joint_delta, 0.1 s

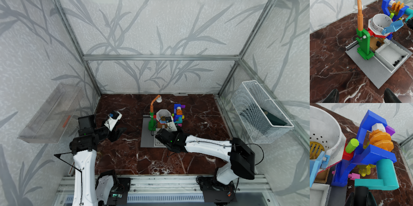R joints 61 92 62 -31 63 28, 295 -81 173, 87 -26 -42, -3 -87 48, 15. L joints 15 51 60 -57 45 38, 238 241 279, 63 -56 -54, -67 -74 -1, 54. Camera -111 61 894, 64 -1 -77, -1 -100 0

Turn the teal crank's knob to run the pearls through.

R473463427561472446485 L500500500500500500501
